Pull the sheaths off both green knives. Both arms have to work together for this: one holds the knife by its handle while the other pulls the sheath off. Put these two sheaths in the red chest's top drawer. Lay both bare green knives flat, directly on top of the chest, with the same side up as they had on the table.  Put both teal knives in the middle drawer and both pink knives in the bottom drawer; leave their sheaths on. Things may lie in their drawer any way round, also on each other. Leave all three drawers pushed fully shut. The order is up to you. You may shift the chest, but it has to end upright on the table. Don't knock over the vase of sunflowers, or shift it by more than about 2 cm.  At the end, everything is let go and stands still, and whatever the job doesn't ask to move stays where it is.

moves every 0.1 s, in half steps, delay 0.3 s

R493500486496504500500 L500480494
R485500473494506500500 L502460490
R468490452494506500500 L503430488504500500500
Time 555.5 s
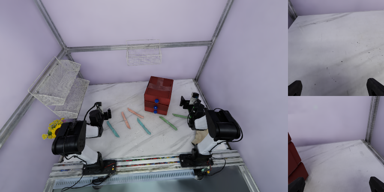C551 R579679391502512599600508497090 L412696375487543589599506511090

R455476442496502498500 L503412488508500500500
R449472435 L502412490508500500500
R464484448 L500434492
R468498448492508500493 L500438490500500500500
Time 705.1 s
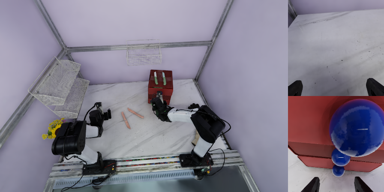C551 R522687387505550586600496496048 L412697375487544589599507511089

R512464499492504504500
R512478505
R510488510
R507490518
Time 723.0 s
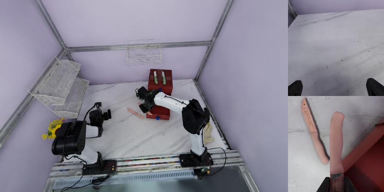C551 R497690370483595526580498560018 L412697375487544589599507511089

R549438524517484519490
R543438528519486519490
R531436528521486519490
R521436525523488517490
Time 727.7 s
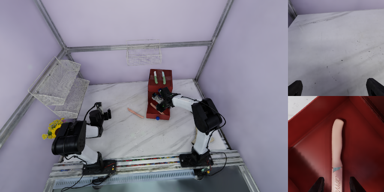C551 R523703380471591531573500569035 L412697375487544589599507511089

R515518481490504494500
R515498479488504493500
R509458482490502494500
R503426486492502494500
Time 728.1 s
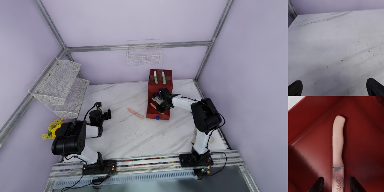C551 R523705380472591529573501568035 L412697375487544589599507511089

R478398497498500494500
R458386500
R436402491500494494507
R423424480498492494507
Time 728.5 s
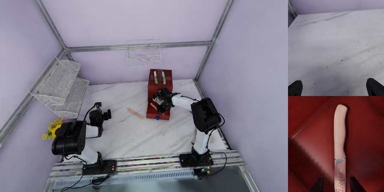C551 R525705377475594523574503567035 L412697375487544589599507511089

R429452477494492492500
R433484475490492490500
R431500475489492487500
R425500476491490488500
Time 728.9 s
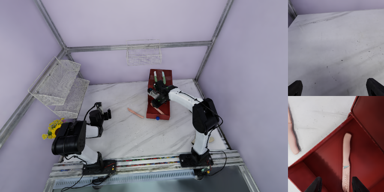C551 R515689380474593527573501569041 L412697375487544589599507511089

R419504476492488490509
R419510476494486492509
R429516477496486492505
R435532477496486492500
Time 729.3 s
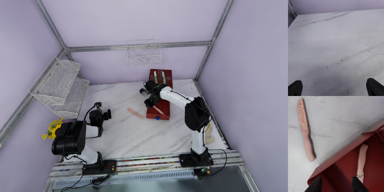C551 R500688377476595521568501573043 L412697375487544589599507511089

R439542477496486492500
R449540482496488492500
R453548488496488492500
R452550492498490492500
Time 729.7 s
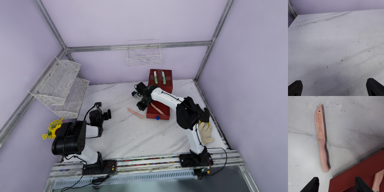C551 R488692374477596517562501579050 L412697375487544589599507511089

R466534494500492494500
R466534500500494496500
R466528506
R467520512
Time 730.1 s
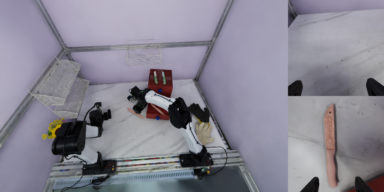C551 R481702373479597513558502581050 L412697375487544589599507511089

R474524507
R478522503
R478516503
R480514501504496500500
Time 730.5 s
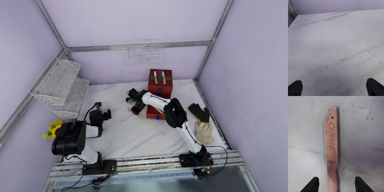C551 R478708374480597512557502582050 L412697375487544589599507511089

R484512499504496500500
R486510497
R488512495
R492518492
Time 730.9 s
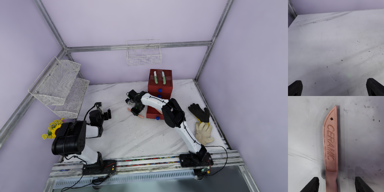C551 R477711375480597511557502582050 L412697375487544589599507511089

R497526488
R499526486500496494500
R497520486500496496500
R495514488
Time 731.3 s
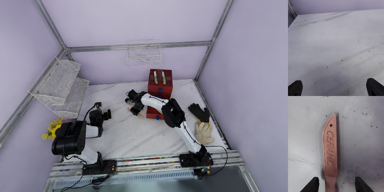C551 R476712376479597513557502582050 L412697375487544589599507511089

R495510488
R497510488
R499510488
R499508488
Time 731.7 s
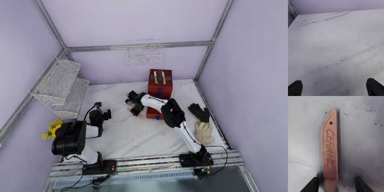C551 R476714376479597513557501582050 L412697375487544589599507511089

R499508488
R499508488
R501508488498498496460
R501508488498498496460
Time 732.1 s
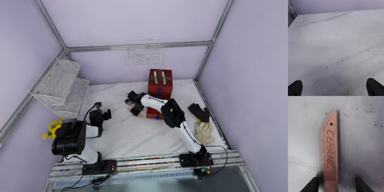C551 R476714376479597514557500582050 L412697375487544589599507511089

R502508490496498496467
R506508494496500496483
R506508494496500498483
R506508494496500498483
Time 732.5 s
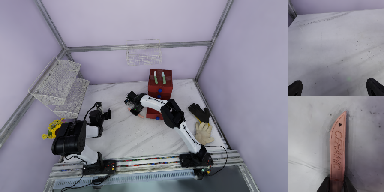C551 R475714375479597515556500583018 L412697375487544589599507511089

R510498490494500494490
R517486487492500492490
R513452487492500494490
R509422488494500496490
R488388501502500506490
R467362512511502517490
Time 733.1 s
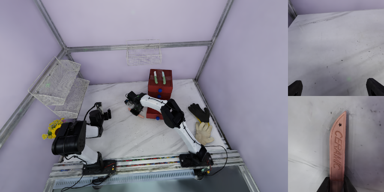C551 R476713374481597513556500583018 L412697375487544589599507511089

R457352520519502527490
R453350520522504533490
R477356521522508533490
R495344526524510535490
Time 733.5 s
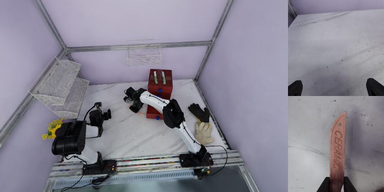C551 R475703374482598512556500583018 L412697375487544589599507511089

R497354526522510533490
R523370527521512529490
R549394528517514525490
R561416527513514519490
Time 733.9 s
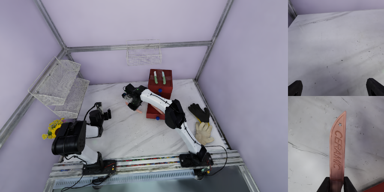C551 R472694375476596517557500582018 L412697375487544589599507511089

R569418531513516519490
R567420531515514519490
R575426524513512517490
R557428523513510517490
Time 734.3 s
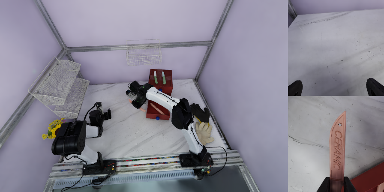C551 R481686375474594520561500579018 L412697375487544589599507511089

R557436525513508513490
R559448523512506511490
R571460517508506506490
R561458519510506508490
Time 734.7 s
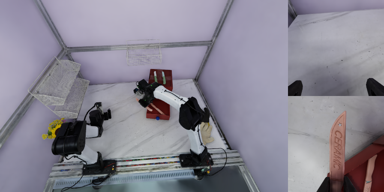C551 R493685376477595521567501574018 L412697375487544589599507511089

R561460519510506508490
R557462515510504508490
R555464517510504506490
R551462520510504506490
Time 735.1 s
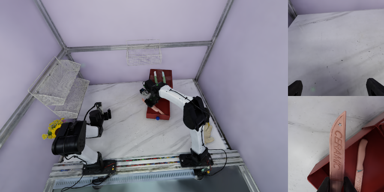C551 R505688377481597518571501571018 L412697375487544589599507511089

R531456520512502509490
R525456515512500509490
R521454513512500509490
R523454513512502509490
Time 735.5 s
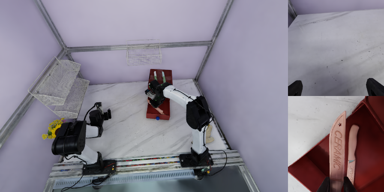C551 R514691377485598515573501568018 L412697375487544589599507511089

R523454513512502509490
R521454513512502509490
R517454513512502509490
R517454513512502509490
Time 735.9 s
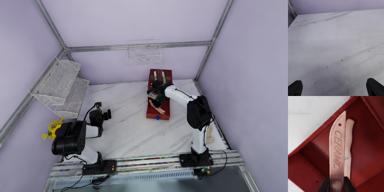C551 R518692377487598513573501568018 L412697375487544589599507511089

R517454511512502509490
R516454511512500509490
R510450510514500511490
R503448512514500511490
